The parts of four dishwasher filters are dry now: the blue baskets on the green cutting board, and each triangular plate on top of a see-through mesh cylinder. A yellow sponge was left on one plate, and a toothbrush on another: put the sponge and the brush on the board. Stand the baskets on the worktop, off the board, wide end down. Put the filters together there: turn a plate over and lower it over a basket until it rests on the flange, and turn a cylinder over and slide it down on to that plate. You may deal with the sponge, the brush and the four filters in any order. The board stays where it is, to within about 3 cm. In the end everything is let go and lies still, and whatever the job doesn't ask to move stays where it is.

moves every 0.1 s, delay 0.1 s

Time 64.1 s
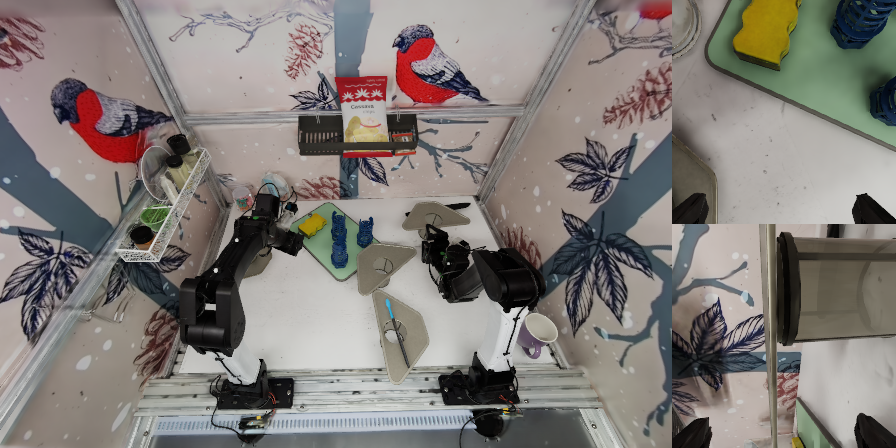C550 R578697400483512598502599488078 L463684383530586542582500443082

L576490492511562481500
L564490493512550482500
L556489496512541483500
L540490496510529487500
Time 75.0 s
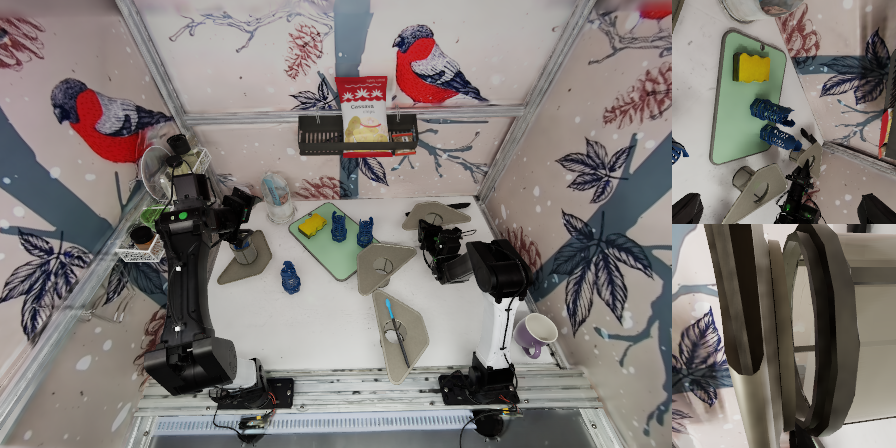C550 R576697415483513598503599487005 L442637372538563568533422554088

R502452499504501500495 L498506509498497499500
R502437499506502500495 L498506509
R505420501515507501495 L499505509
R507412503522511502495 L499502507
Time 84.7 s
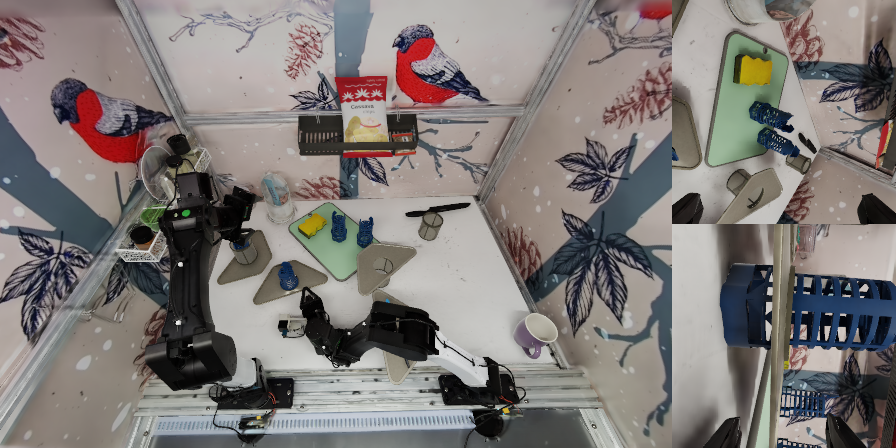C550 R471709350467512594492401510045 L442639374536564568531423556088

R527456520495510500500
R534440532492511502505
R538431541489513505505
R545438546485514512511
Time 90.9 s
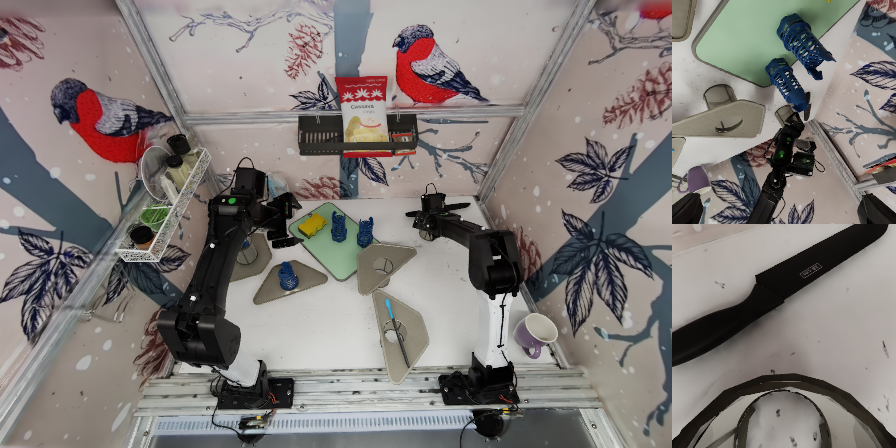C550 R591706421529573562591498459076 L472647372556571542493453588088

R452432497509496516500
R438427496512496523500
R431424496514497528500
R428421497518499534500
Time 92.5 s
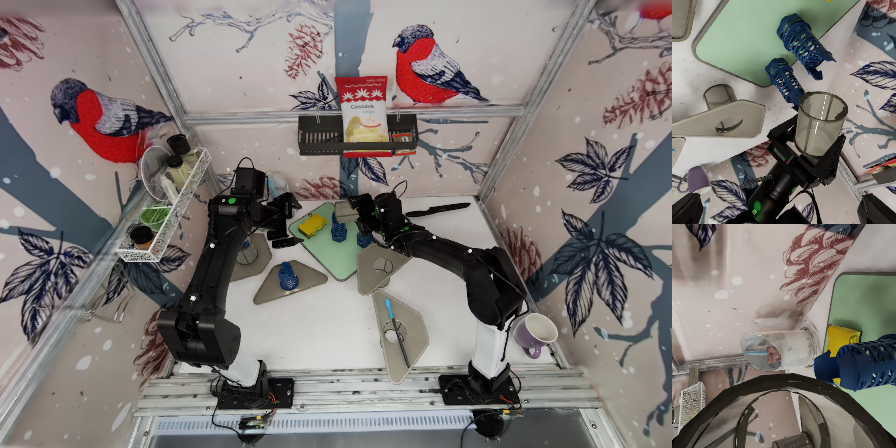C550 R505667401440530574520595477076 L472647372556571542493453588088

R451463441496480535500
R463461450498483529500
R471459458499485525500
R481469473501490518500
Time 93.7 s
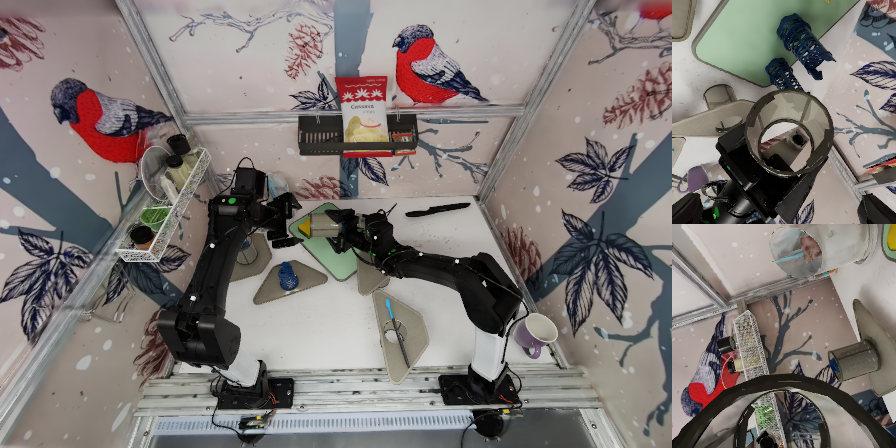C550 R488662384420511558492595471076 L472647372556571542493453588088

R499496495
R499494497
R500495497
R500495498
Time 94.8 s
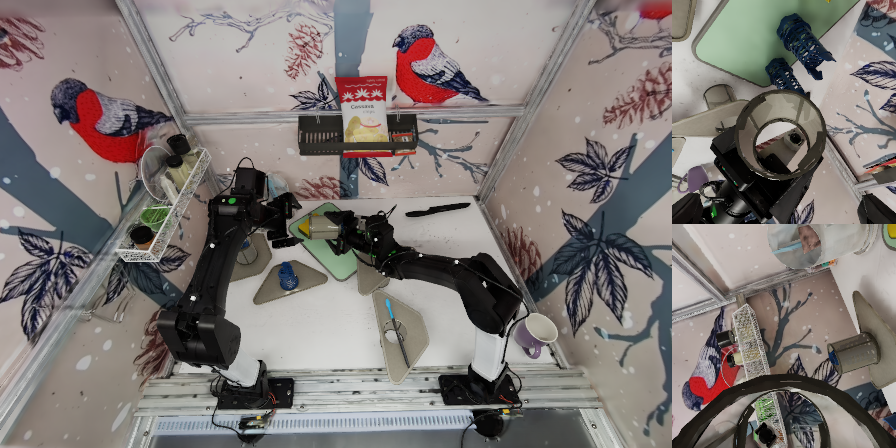C550 R488661383418509557491595471076 L472647372556571542493453588088

hold
hold
hold
hold
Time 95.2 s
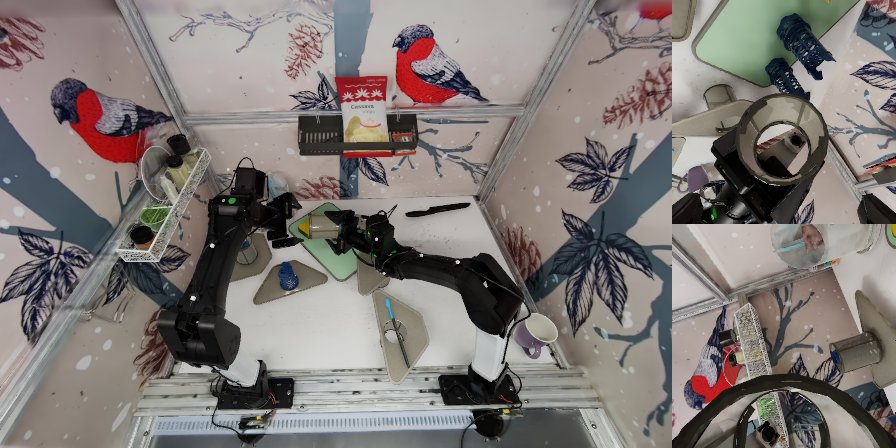C550 R488661383418509557490595471076 L472647372556571542493453588088

L503507505
L507513509499499501500
L513520516
L518524522501499500500
L520530526
L520535527
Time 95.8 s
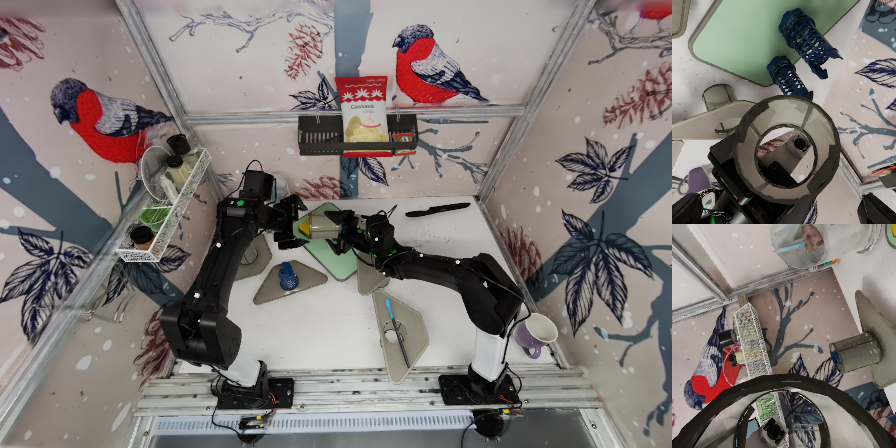C550 R488661383418509557490595471076 L477653374557571541494454588088

L519530525500499501500
L518525523
L512516518
L507512513501499500500
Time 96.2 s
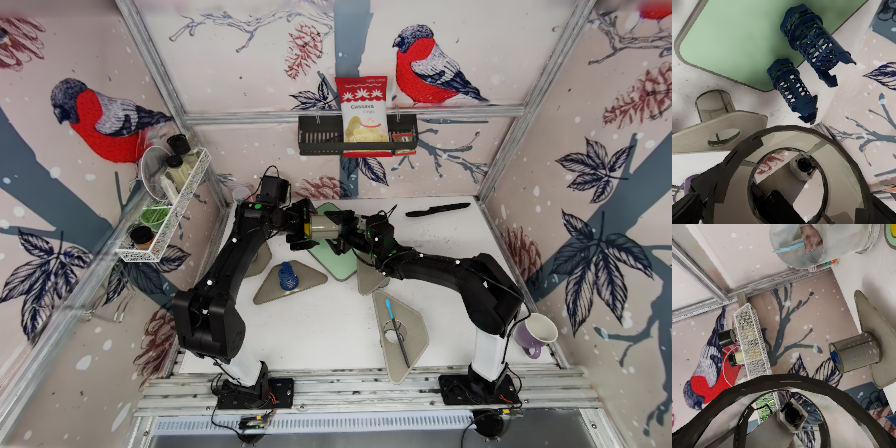C550 R488661383418509557491595471076 L483660378557572540495454589088

L502508510
L501508509
L500508507
L500508507
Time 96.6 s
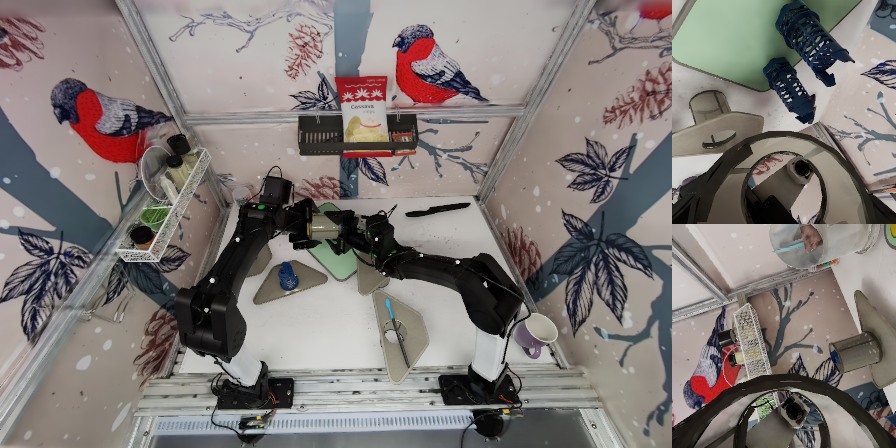C550 R488661383418509557491595471076 L484660379557571542495453588088

L500508506
L500507504
L500504502500499501482
L499501500500500500482
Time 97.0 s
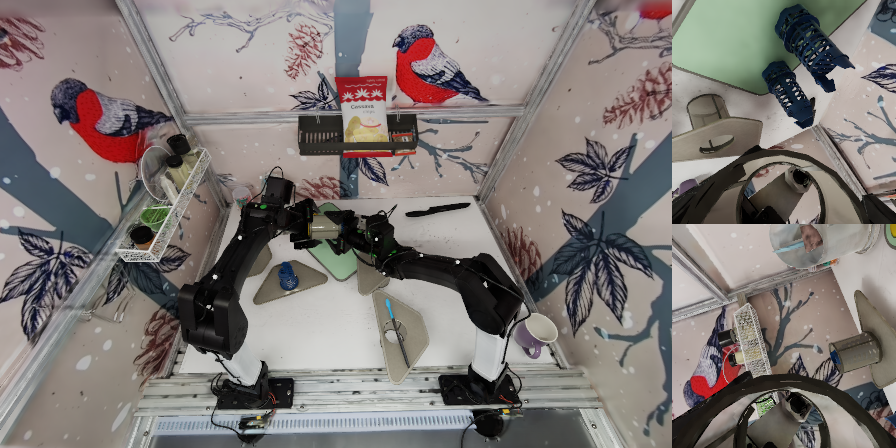C550 R488661383418509557491595471076 L484662381556572541494453588081

L500499500500500500490
L500499500501500500495
L500498500501500500495
L500499500501500500495
R500500500500500500514 L500499500501500500505
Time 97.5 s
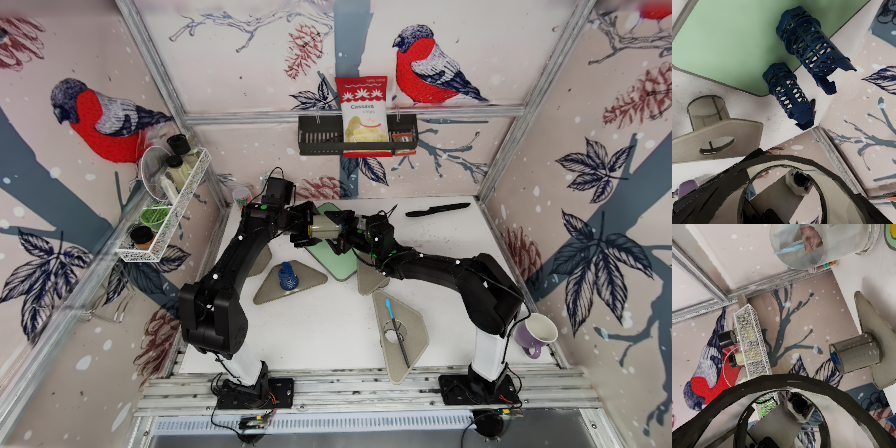C550 R488661383419509557490595471077 L484662380556572541494454588075

R500500500500500500513
R500500500500500500510
L500497499
L500497499
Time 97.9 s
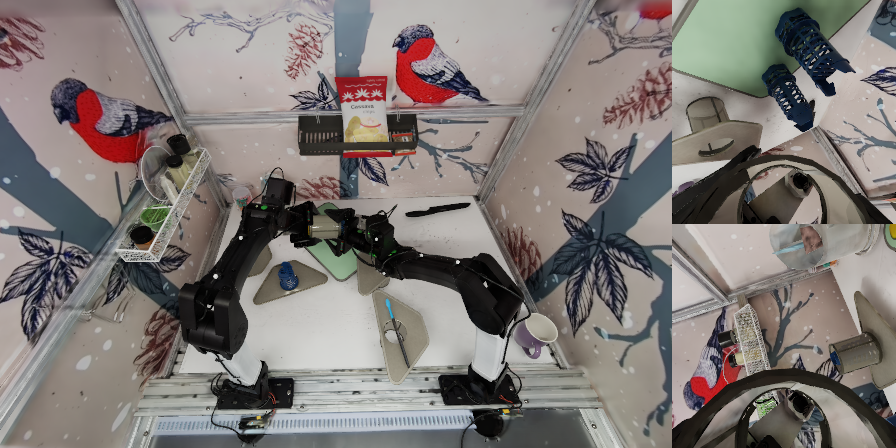C550 R488661383419509557490595471088 L483662381556572542494453588075

L500497499
R508493496502500500500 L500497499
R517487492503500501500 L500497499
R529488483503500501500 L500498499
R536491478 L500497499
R536500483502502497500 L500498499
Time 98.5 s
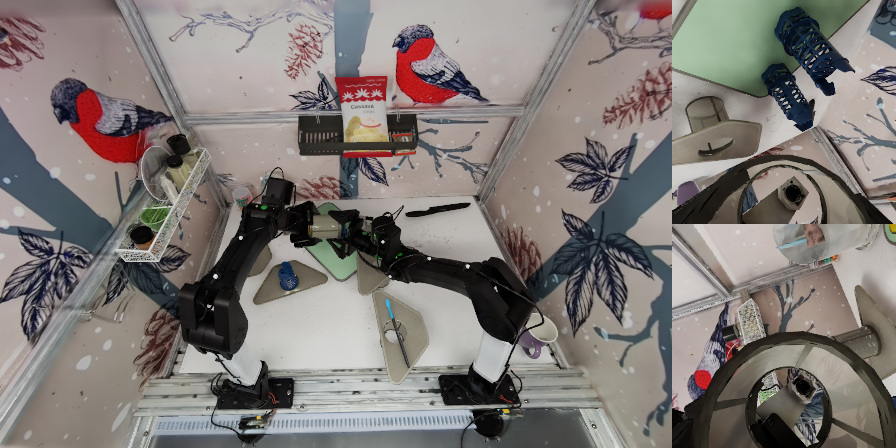C550 R494658377418509557490595471088 L484662381556571542494453588075

R531506489502502494500 L500498499
R532513509506509482500 L494490494503501506500
R538521525509515470500 L488482490507501512500
R543542537513516450500 L475485484509501527500
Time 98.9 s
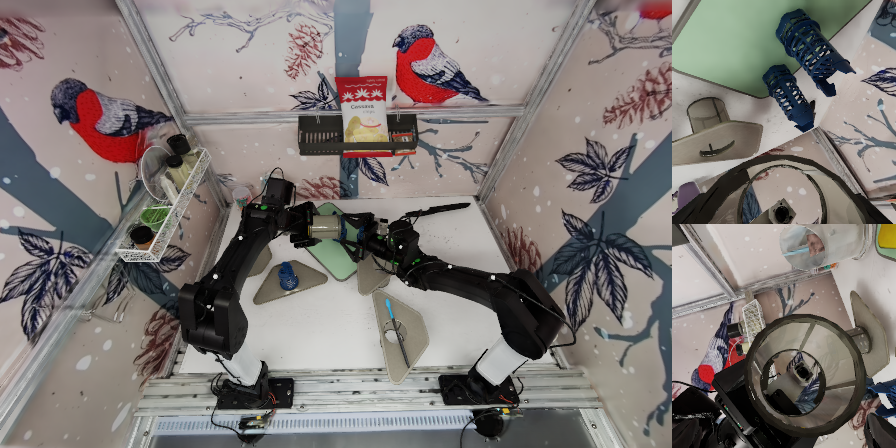C550 R503658376422513561498597477088 L482662380554573542495453588075

R547556543515514434500 L464489481510501540500
R544556539515507426493 L451497476509503554500
R542560533513501421493 L440502473507504565500
R535564524509493420494 L436505471503507570500
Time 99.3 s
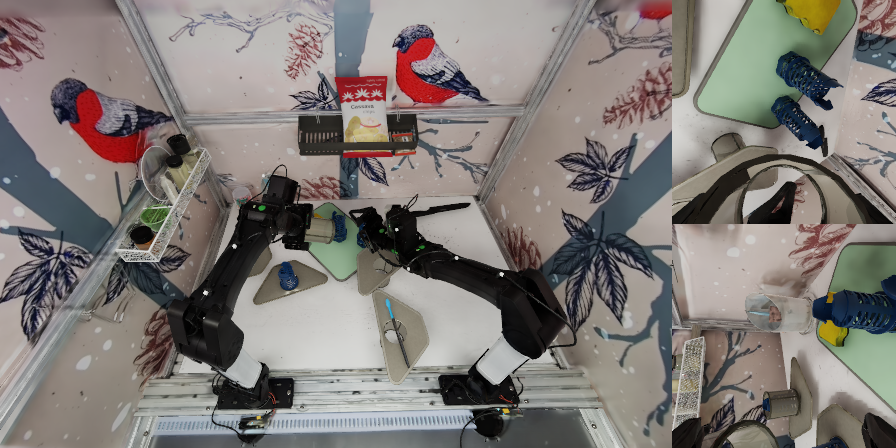C550 R515666389448542574558581495081 L472659372517585550525447581075

R531561517506488421500 L435503471499509572500
R528554513503485429500 L440502474496511567500
R527548511501484435500 L445501477494511562500
R524542509499485447500 L454502481493509553500
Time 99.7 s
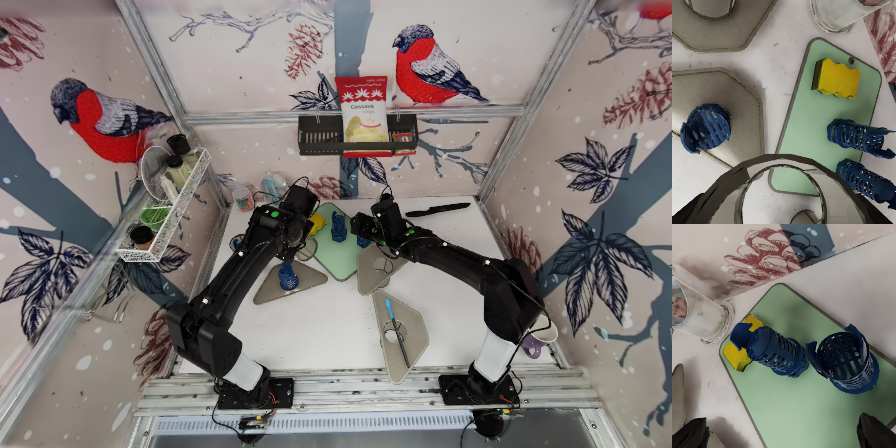C550 R520675394469560574592538508080 L461660365478584550556469577075

R520537510497486456500 L461503484492507545500
R515531507497490469500 L472504493496504533500
R511526505497494479500 L481509499498502523500
R509521502497497486500 L487513501499501516500
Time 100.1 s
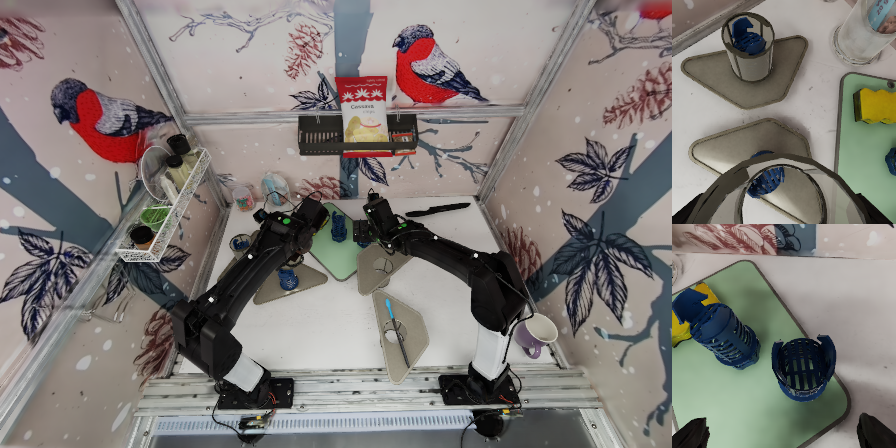C550 R523680395481568571598507521080 L454662362455575548566493574075

R507518503497499490500 L491513502499500512500
R506517504497501493500 L493508502499500509500
R505516504497501494500 L494503502500500508500
R505516504497502495500 L495502502499500507500
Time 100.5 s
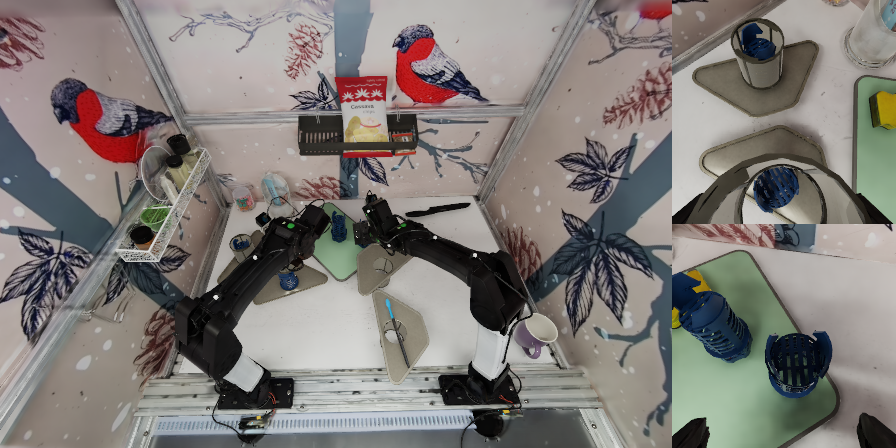C550 R524682395483569570598502522080 L453664362452573548566494574075

R504514503497501496500 L495503501499500507500
R503509501498501497500 L495503501498501507500
R502502501 L495503500498501507500
R502498502 L496503500498501506500
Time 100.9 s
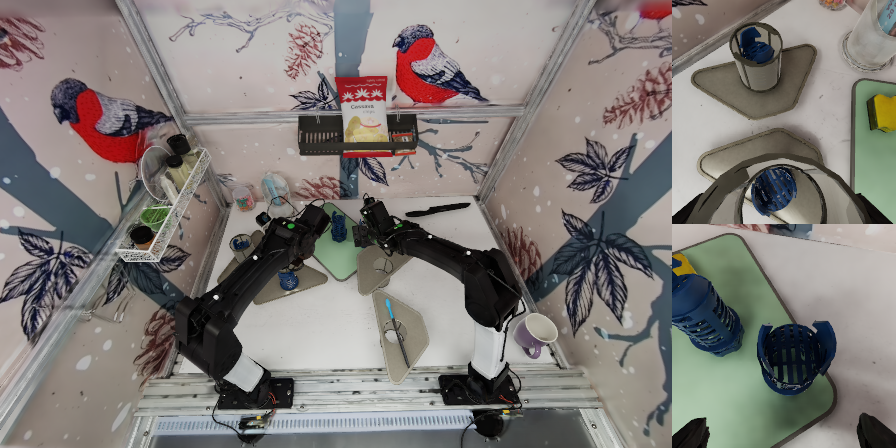C550 R525685395486572568598499521080 L453664362451572549567496574075

R501498502 L497503500498500505500
L498503500499500503500
L499502500
hold
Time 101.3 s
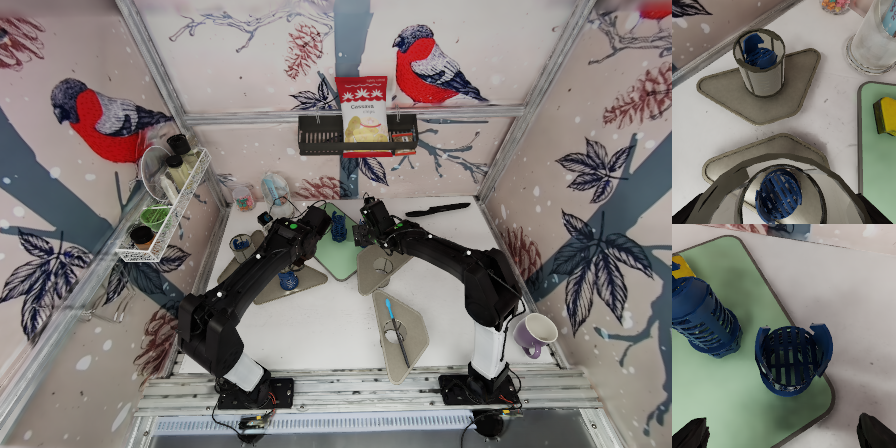C550 R525685396486571569598499521080 L452665362448571548567499574075

hold
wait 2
R497500506502500502500 L498505501
R495500512503500503500 L496510502501499500500
R493508521503501504500 L496520503
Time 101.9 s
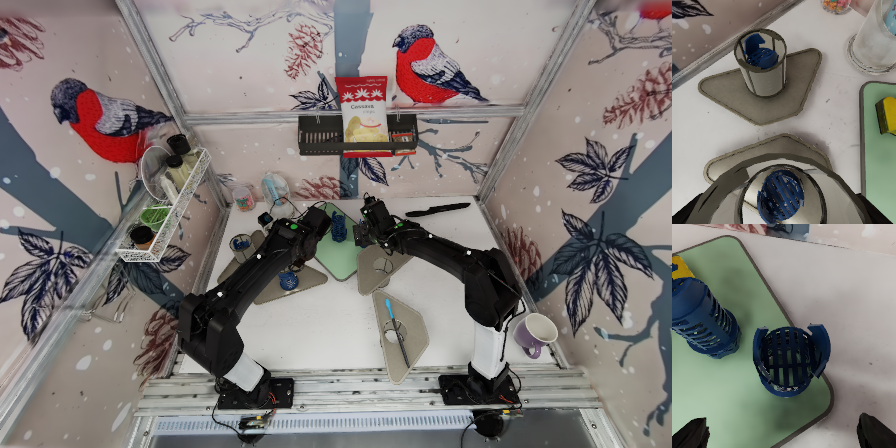C550 R525685397486571569598500521080 L452667362448571547567500574075

R492515528503501504500 L497525505503498498500
R492522529501501503500 L499529506504499498500
R492527527500501502500 L500530507504499497500
R493524523500500501500 L500532508503499498500
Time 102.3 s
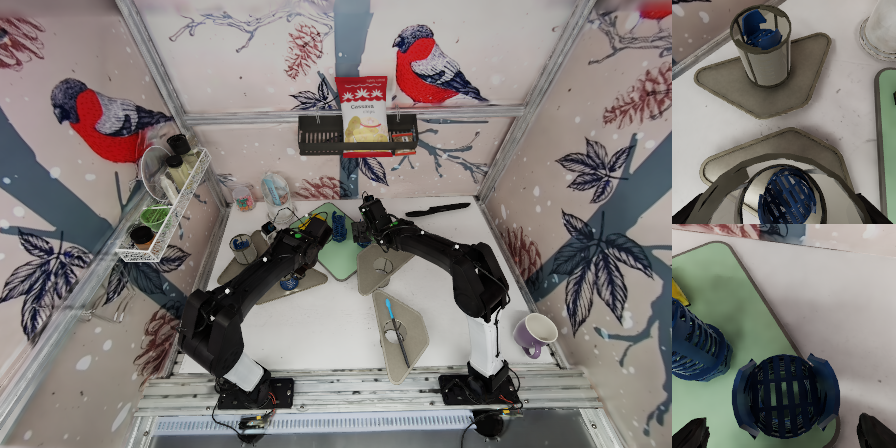C550 R524693405488571569598500517080 L451678361447571546568503574075

R493521519500500501500 L500534509503498498500
R495512514 L502534508503499498500
R496506512501501501500 L503533506502500498500
R497501507 L503524505504500497500
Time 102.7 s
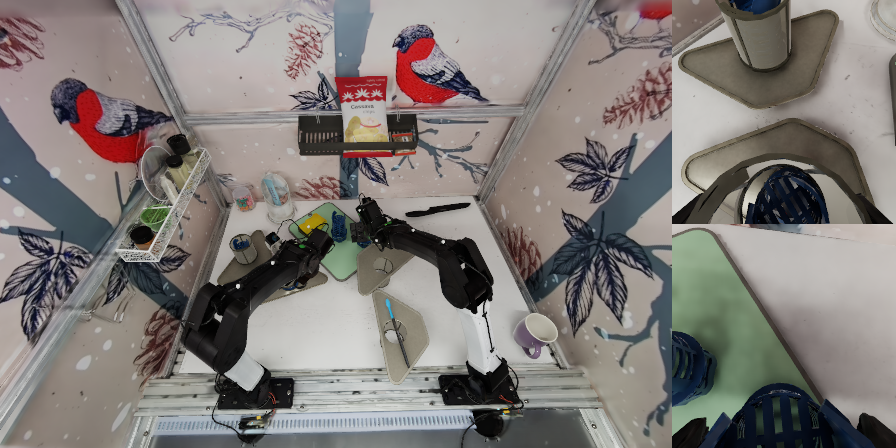C550 R524699410490572569599499516080 L451689361446571545568504574075

R496499505 L503518506505499497500
R498500501 L502512505504499497500
R498501501 L501509505504499498500
R498501501501500501460 L500505504503499498500
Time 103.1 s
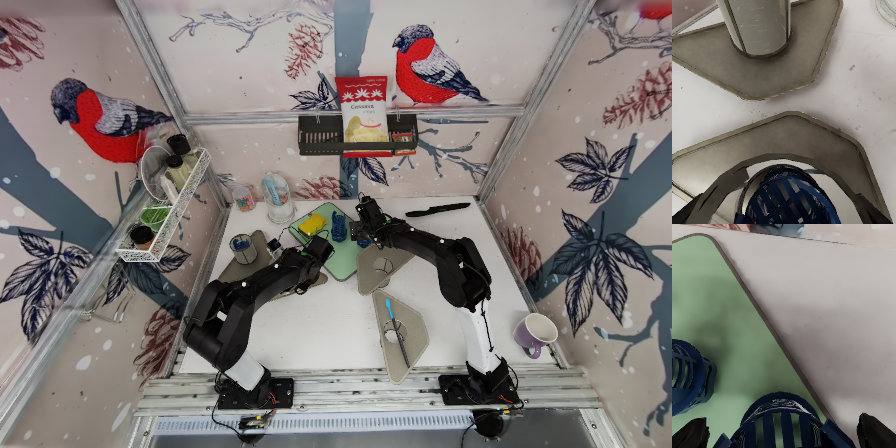C550 R524699411489572569599499516080 L452694362447571547568502573075

R498501501501500501460 L500503503502499498500
R498501501501500501478 L500501503
R498502500500500501489 L499501503
R499502500500500500489 L499501502
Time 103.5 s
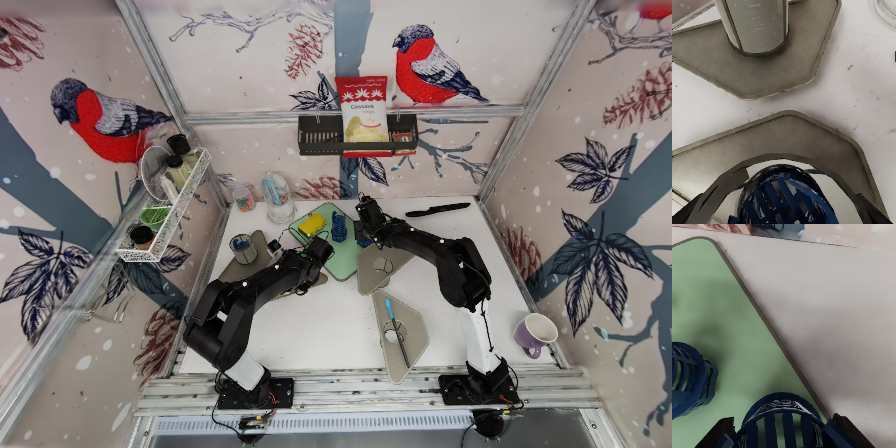C550 R523698411489571570599500516051 L452695362448571548568501574075

R499502499500500500489 L499501502
L500501501501499499514
L500501500500499499514
R500502499 L499501500500499500510
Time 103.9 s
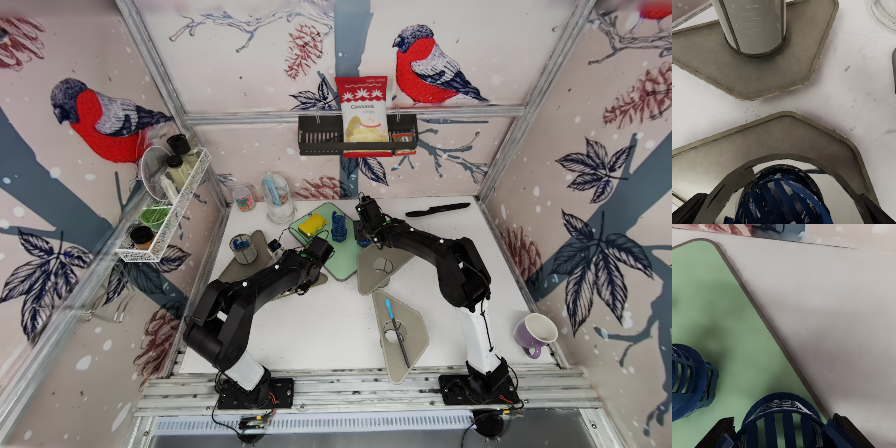C550 R523698411489571570599500516051 L452694362448570548568499574088

R501502499
R501502499
R501502499
R503489496
R505475493
R509468493499502500490 L502490496500501499500
R513459495500505501490 L505480491501503499500
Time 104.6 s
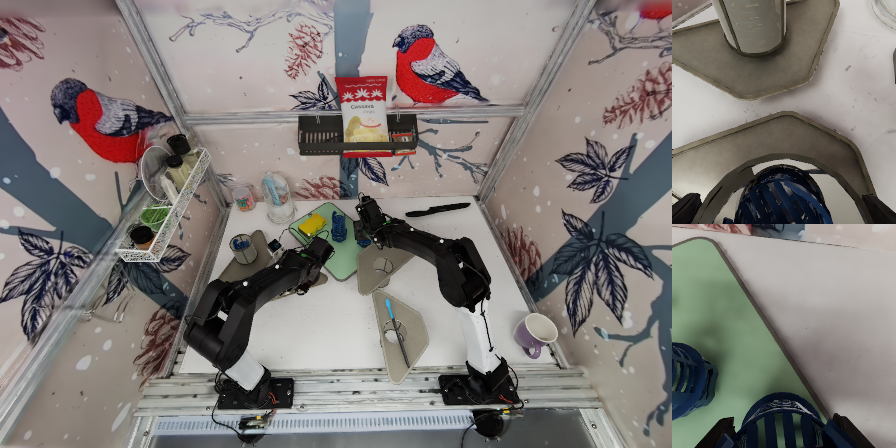C550 R524698411489572569599499516051 L452695362448570548568500574088

R529461496499512500490 L513468484501508499500
R544464498500518501490 L522457479502512498500
R567469499500526501490 L528453478503514498500
R583473500501532502490 L527456479502513498500
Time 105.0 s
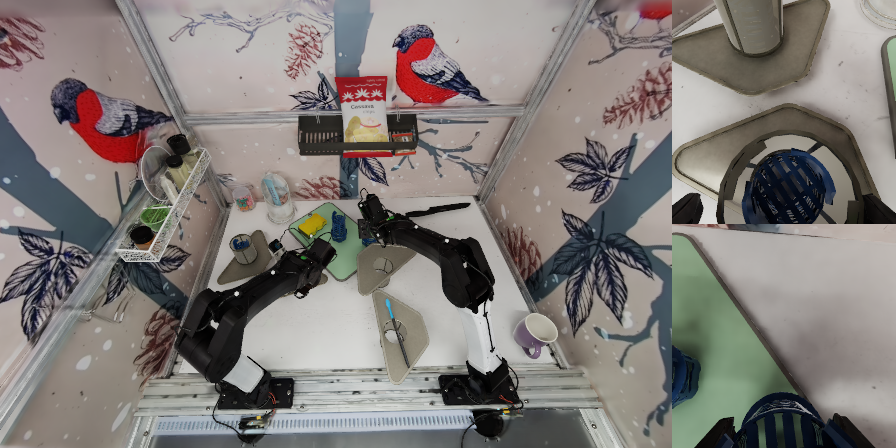C550 R536694411501574567600499499051 L458685356454570554575498566088

R591478495501535501490 L524472483494513499500
R592482491502535501490 L522486487488514500500
R584484488503532501490 L525493496476523498500
R577484486504529500490 L531497501466532497500
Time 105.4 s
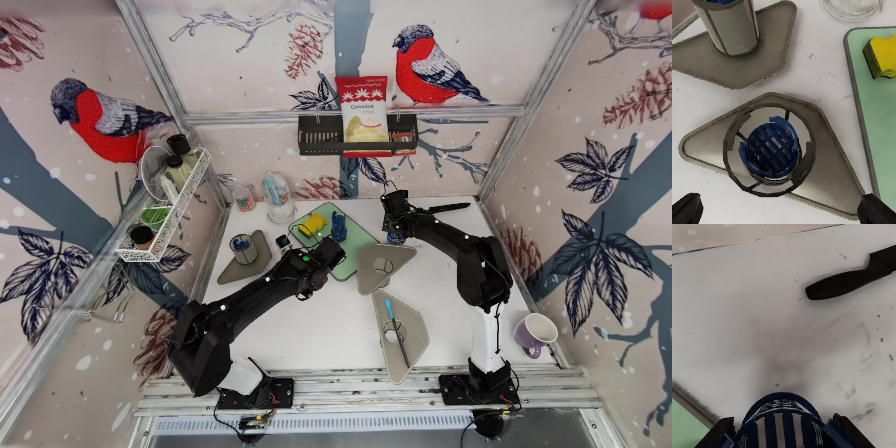C550 R564695410524575562594498466051 L465679355462576552584504554088

R563481490506524500490 L540498509462547493500
R553478494508520501490 L543498511462558490500
R535486497507513500490 L546499515470565485500
R522494499506508500490 L550499520479567481500
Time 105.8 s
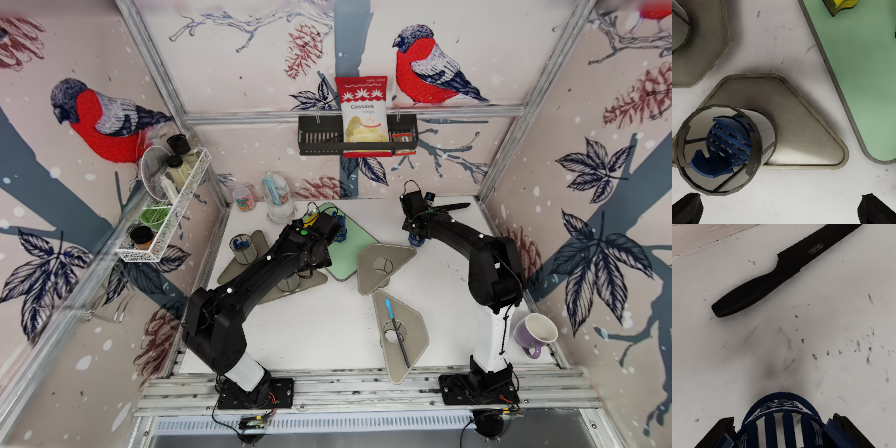C550 R579695408535573558586499450051 L472678361485592537598509518088

R511506500504504499490 L548505520490562479500
R506516501502502499490 L545509520498557478500
R503512504 L542507517505547479500
R502508505502502500490 L539505517510539481500
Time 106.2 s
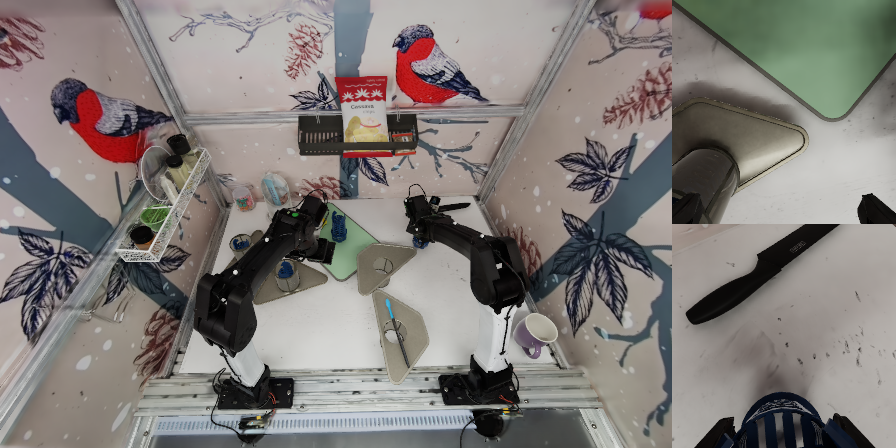C550 R580700408536572559585499448051 L480683367516595526595493469088

R503502504 L533503513510529485500
R503498502 L527499511510522489500
R504498500 L520496509508514492500
R504498500 L515495507506510494500
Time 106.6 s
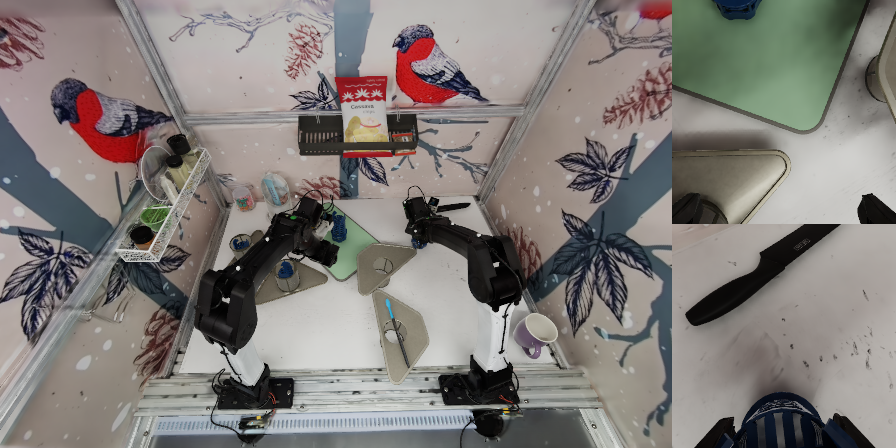C550 R580701409536572560585500448051 L485685370529592526586487450088

R504499499 L512494505504507494500
R504499499 L511495503503506495500
R504499499 L511495503503505495500
R504499499 L510495503502504495500
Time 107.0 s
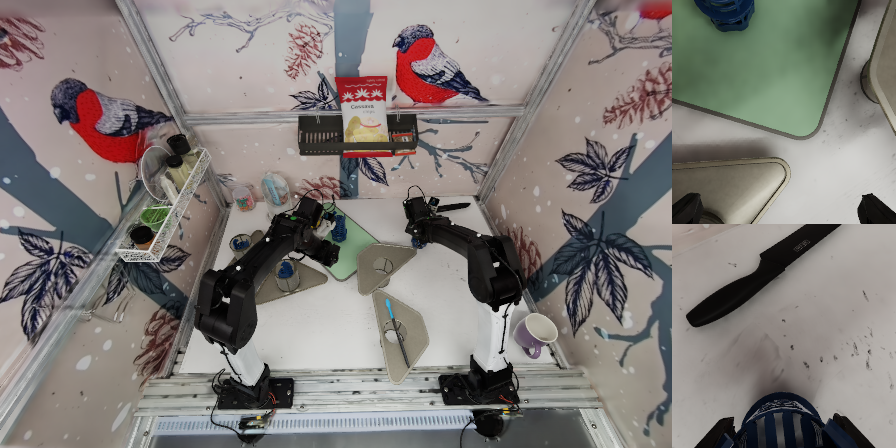C550 R580701409537571560585500447051 L487685370531591527584487447088

R503499499500500499538 L509496502502504496500
R501499499500500499538 L506497501501503497500
R500500499500500499526 L504498501
L502499500
